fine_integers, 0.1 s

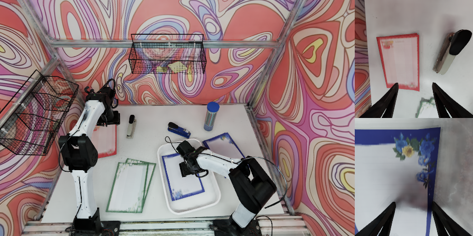R 258 -120 19, 19 4 -98, 24 -97 1, 72. L 482 317 131, 20 18 -96, 18 -97 -14, 66. Camera -99 -41 883, 64 -1 -77, -1 -100 0
25827,-11952,1914,-30912,-3827,-3036,7156,48164,31661,13142,-29505,-2492,-3158,6613

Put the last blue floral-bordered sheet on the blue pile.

24840,-11113,1982,-32238,-4256,-3004,6996,48160,31670,13170,-29503,-2490,-3168,6684
